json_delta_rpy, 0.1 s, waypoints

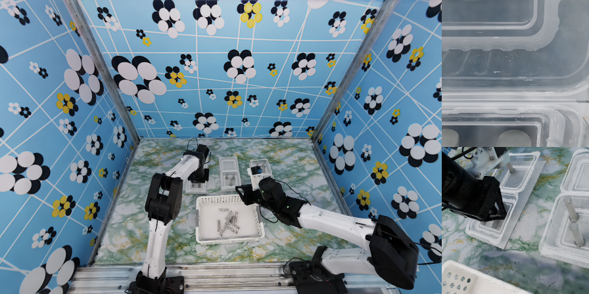R 303 -46 170, 68 54 -49, 34 -83 -45, 30. L 441 135 25, 12 -1 -99, -11 -99 -1, 23. Camera -74 84 878, 66 -7 -75, -10 -99 1

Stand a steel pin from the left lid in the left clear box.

{"right": {"position": {"x": 0.1, "y": -0.1, "z": 0.0}, "rotation": {"roll": 0.0, "pitch": 0.3, "yaw": -0.1}, "grip": 0.34}, "left": {"position": {"x": 3.3, "y": 0.3, "z": 0.9}, "rotation": {"roll": -0.5, "pitch": -1.3, "yaw": -0.6}, "grip": 0.25}}
